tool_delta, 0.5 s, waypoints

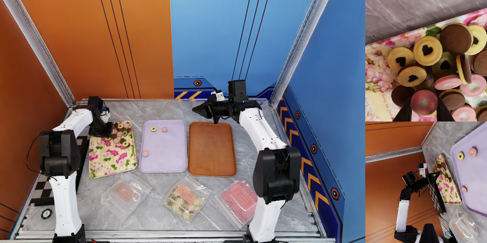R 49 622 586, -87 38 32, 32 92 -23, 0. L -384 854 629, 1 97 24, 100 0 -4, 29. Camera 881, 0 77 64, 100 1 0

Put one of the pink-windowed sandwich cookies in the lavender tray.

R500500500500500500500 L505500476500500500499
